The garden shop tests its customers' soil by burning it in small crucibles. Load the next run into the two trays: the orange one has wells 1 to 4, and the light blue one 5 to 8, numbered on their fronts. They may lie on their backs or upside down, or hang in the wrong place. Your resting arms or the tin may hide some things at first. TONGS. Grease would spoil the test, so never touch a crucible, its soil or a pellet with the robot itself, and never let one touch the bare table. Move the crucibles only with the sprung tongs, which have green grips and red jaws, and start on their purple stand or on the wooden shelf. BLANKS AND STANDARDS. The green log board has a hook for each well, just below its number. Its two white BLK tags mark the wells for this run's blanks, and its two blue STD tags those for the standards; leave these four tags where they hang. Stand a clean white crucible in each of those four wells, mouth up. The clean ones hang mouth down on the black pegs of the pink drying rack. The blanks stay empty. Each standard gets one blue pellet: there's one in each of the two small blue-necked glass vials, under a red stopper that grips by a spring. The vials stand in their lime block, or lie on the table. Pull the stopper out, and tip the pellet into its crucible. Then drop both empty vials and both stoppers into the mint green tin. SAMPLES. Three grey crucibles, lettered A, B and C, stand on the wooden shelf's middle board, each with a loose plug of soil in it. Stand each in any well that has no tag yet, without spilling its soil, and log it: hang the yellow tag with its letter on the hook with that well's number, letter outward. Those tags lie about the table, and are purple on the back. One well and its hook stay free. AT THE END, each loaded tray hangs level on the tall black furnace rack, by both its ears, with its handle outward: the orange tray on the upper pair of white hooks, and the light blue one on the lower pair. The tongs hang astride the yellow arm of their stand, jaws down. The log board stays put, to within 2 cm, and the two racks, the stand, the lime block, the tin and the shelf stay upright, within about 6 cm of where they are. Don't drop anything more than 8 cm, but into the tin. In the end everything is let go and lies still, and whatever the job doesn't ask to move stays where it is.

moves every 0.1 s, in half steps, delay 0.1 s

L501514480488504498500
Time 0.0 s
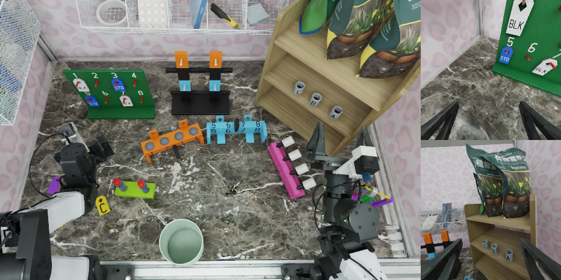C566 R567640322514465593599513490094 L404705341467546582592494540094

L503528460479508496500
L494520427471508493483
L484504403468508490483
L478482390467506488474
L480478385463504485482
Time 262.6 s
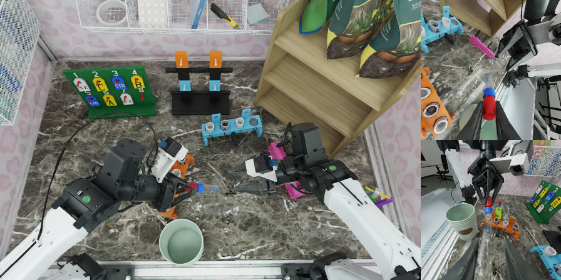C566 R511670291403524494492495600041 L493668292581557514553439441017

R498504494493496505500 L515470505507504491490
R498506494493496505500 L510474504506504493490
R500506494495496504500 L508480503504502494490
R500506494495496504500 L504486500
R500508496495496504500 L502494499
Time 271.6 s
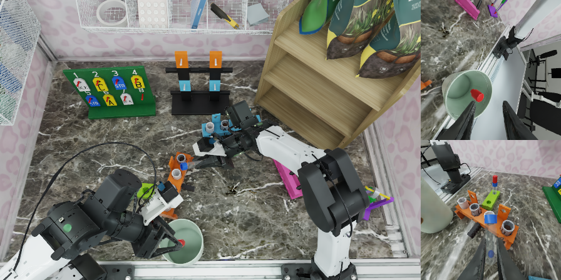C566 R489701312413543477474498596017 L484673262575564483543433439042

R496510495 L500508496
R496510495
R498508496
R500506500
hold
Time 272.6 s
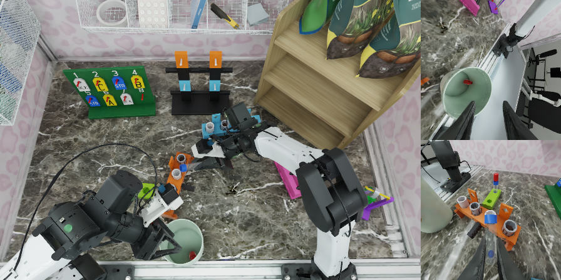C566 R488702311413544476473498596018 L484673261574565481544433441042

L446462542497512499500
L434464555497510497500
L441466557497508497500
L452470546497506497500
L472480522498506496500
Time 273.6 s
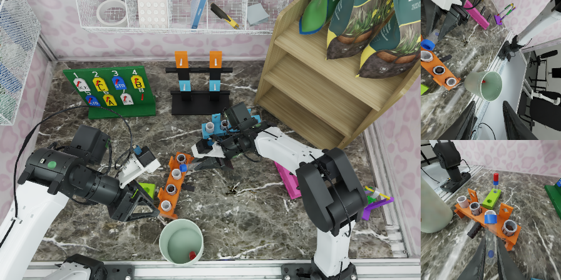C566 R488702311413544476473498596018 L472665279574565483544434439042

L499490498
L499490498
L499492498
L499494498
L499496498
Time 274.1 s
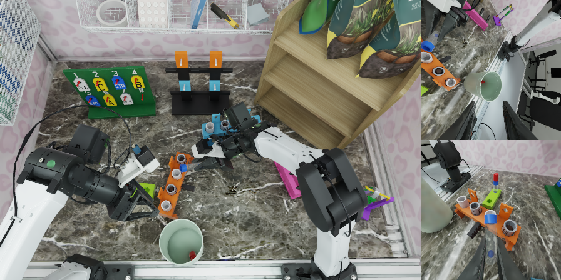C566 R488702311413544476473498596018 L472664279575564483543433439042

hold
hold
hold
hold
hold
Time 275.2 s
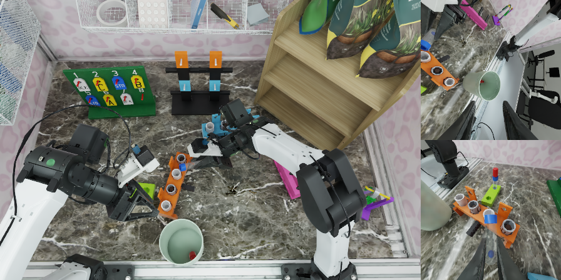C566 R488702311418553477473499596018 L472664279575564482543433440042

R500506494505498491490
R501500497505500496490
hold
R502496499
R501496497
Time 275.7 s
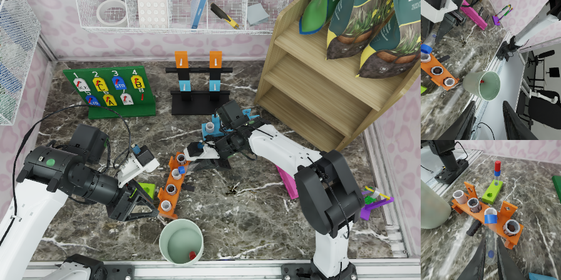C566 R488704311421557478472498596018 L472664279575564482543433440042

R501496497
R501496497
R501496497
R501496497
R502496499
R501496497
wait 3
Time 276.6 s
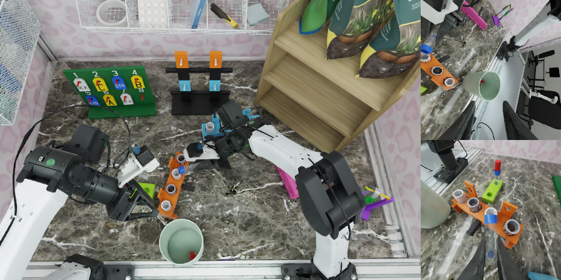C566 R488704311421558479472497596018 L472664279575564482543433440042

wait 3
R500496500501500497490
R500496500501500493490
R502496499502500488490
R502496499503502486490
R504498500502502480490
R509500501503502475490
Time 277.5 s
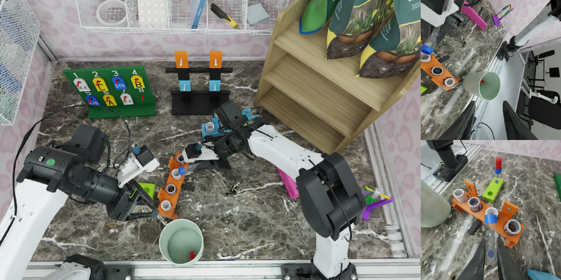C566 R488704310424561480472497596018 L472664279575564482543433440042

R507500501504504472490
R510500502503504471490
R510500502505504470490
R510502502504504468490
R508502503504504468490
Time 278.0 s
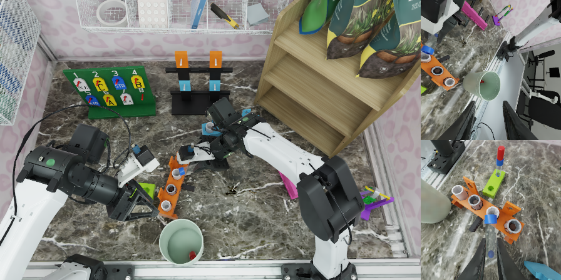C566 R488702310433572482471496596018 L472664279575564482543433440042

R508504503502506469490
R507504506503506471490
R507508506501506471490
R509512505500506474490
R510520504497506473490
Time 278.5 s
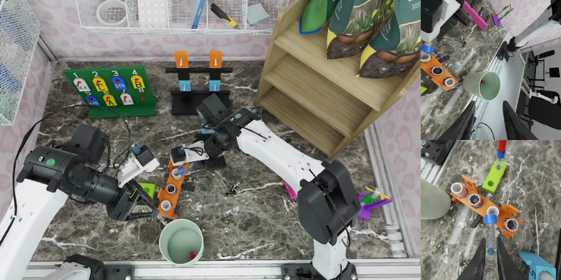C566 R488699310444582487470494595018 L472664279575564482543433440042

R512524502499506466490
R509520501501506461490
R495508504505504470490
R488500507505502481490
R495508509502502488490
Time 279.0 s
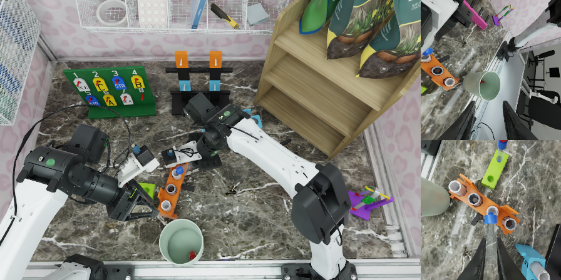C566 R487697310455589492468493595018 L472664279575564482543433440042

R502520510498504490490
R505528507496504491490
R503526507496504491490
R502526506494504492490
R502526506494504492490
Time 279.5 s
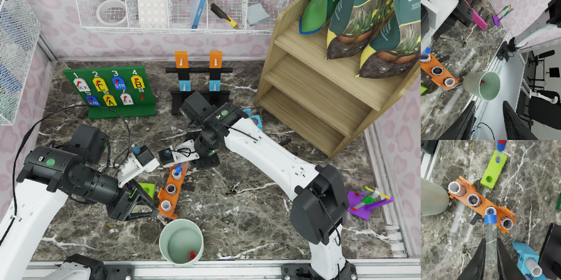C566 R487695310457590494468491594018 L472664279575564482543433440042

R500522504495504493490
R500510504
hold
R499494503
hold
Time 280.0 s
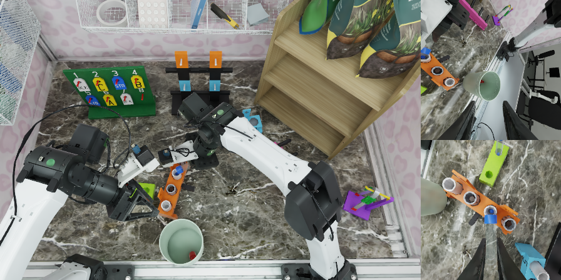C566 R487698311460591492469495595018 L472664279575564482543433440042

hold
hold
L487516505508498510500
L474532511514496518500
L450548521527488528500
L433560526536482535500
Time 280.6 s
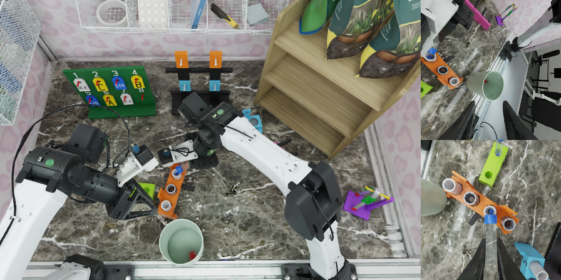C566 R487698311460591492470495595018 L471665280573566484545435438042

L406568528544474544500
L387572531550468553500
L384570528546466553500
L390564526541466552500
L409552520531472543500
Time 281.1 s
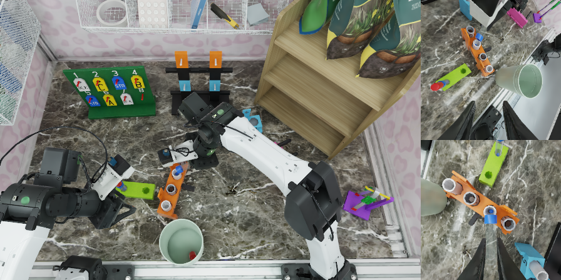C566 R487698311460591492470495595018 L452678284552583518572468438042

L423542517526476537500
L450526505514486523500
L474516495505492511500
L490510496
L495510493
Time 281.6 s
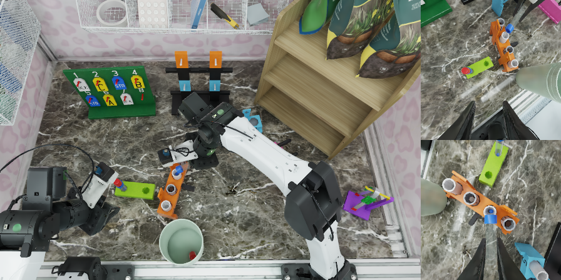C566 R487698311460591492470495595018 L441683286535587534583487446042

L496510495
L496510495
L498510494
L498510494
L498510494
L498508496
hold
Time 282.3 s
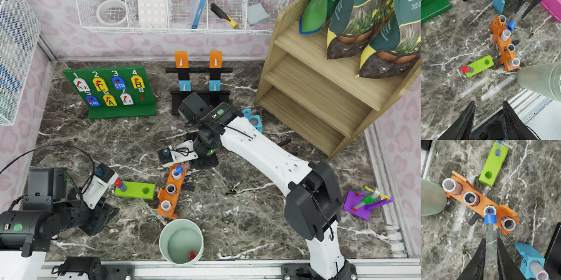C566 R487698311460591492470495595018 L441684285534588533584487447042

hold
hold
hold
R504490494497500499490 L493498509499504507500
R510482487494500496490 L489496520498508516500
R509460481493496499490 L479502539491516530500
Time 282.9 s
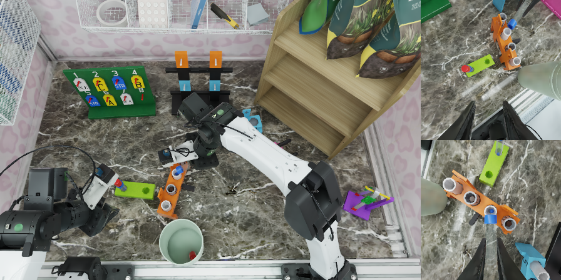C566 R488699310461592491470496595018 L440685285533589532583489446042

R504436479492492501490 L474506556484522539500
R492406460493482514490 L473518572477528549500
R487390438488472522490 L475528580474532552500
R491414415484466524490 L482530572476532547500
R490426402483462527490 L487526564481528538500
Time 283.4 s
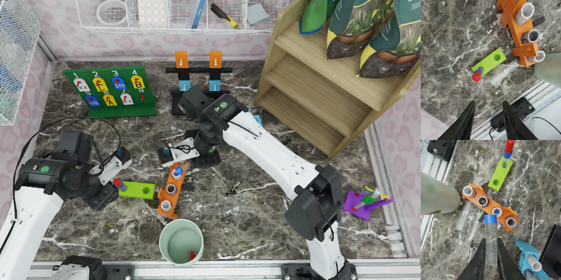C566 R488688306459590485464499593018 L437691296513599511575497434042

R488440386483454531490 L492518544489520526500
R487452375480448536490 L496514528493512516500
R488460356475440539490 L497504514499506507500
R491458342472436542490 L500498511
R492456345473440539490 L502494510
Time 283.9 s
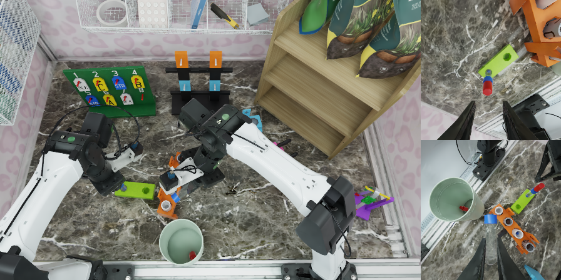C566 R488681286453580462439501579018 L436696302501600501567500426042

R494456355474444537490 L502494510
R495460383479456533490 L501494508
R495466405481464527490 L501494508
R491484437488474524490 L503496507
R485500459495482524490 L502498506
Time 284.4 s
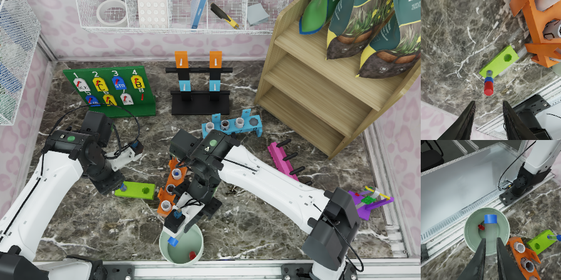C566 R487678264456566439418498557018 L436696303501600502567501426042

R491514478497490514490
R497522486499494507490
R497508493499498503490
R499500492
R499494492
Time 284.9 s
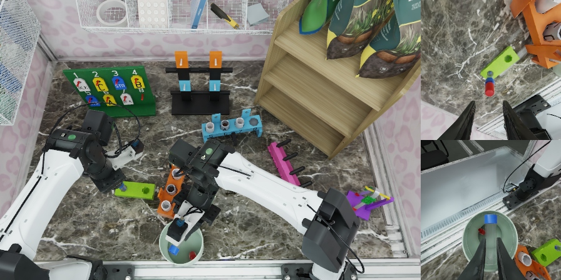C566 R487682261457564436416497554018 L436696303501600502567501426042

R499494492
R499492492498498501526
R499492492498498501526
R499492492498498501521
R500492494
